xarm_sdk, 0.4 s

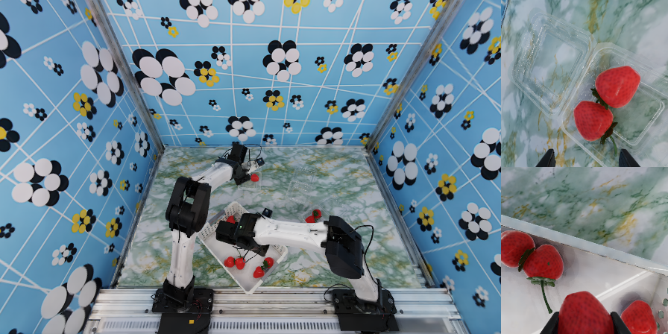R 180 47 85, 32 -19 -93, -48 -88 2, 36. L 502 111 77, 51 -20 -83, -82 -41 -40, 48. Camera -117 71 885, 63 1 -77, 0 -100 -1
right.set_servo_cartesian([180.3, 47.4, 85.1, 178.9, -21.6, -28.0])
right.set_gripper_position(327)
left.set_servo_cartesian([501.7, 110.9, 76.8, -154.1, -21.9, -73.4])
left.set_gripper_position(436)

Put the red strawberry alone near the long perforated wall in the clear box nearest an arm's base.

right.set_servo_cartesian([172.0, 16.5, 141.2, 178.9, -15.7, -25.7])
right.set_gripper_position(294)
left.set_servo_cartesian([444.0, 121.8, 110.4, -155.0, -11.9, -85.4])
left.set_gripper_position(426)
